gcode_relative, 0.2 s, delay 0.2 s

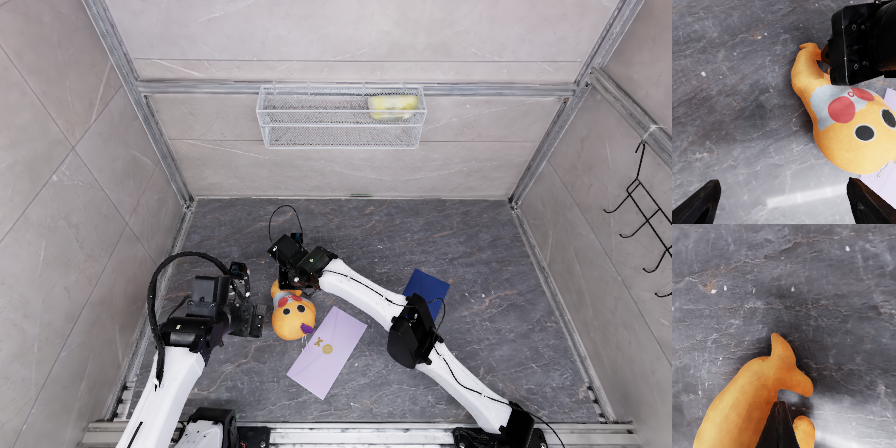R 395 180 48, 42 27 -87, 18 -96 -21, 0. L 246 277 150, 56 -10 -83, -17 -99 0, 89. Camera -112 65 905, 64 0 -77, 0 -100 1

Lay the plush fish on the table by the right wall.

T1 G91 G1 X0.1 Y0.2 Z-0.6
T2 G91 G1 X0.0 Y0.0 Z0.0 A0.0 B0.0 C0.0 S90.2
